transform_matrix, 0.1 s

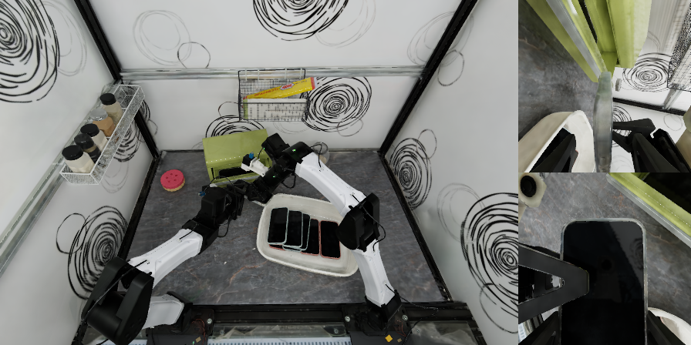R 364 66 188, -2 57 -82, 81 -47 -35, 76. L 364 112 188, 81 -47 -36, 31 -18 93, 52. Camera -126 64 887, 64 -1 -77, -2 -100 0
right matrix: 0.584 0.812 -0.016 0.364 0.671 -0.471 0.573 0.066 0.457 -0.345 -0.820 0.188; gripper: 0.076
left matrix: 0.503 0.311 0.806 0.364 0.864 -0.181 -0.469 0.112 0.000 0.933 -0.360 0.188; gripper: 0.052

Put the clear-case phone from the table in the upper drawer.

right matrix: 0.585 0.811 -0.016 0.365 0.673 -0.473 0.569 0.066 0.454 -0.343 -0.822 0.185; gripper: 0.056
left matrix: 0.503 0.310 0.806 0.364 0.864 -0.181 -0.470 0.112 0.000 0.933 -0.359 0.189; gripper: 0.048
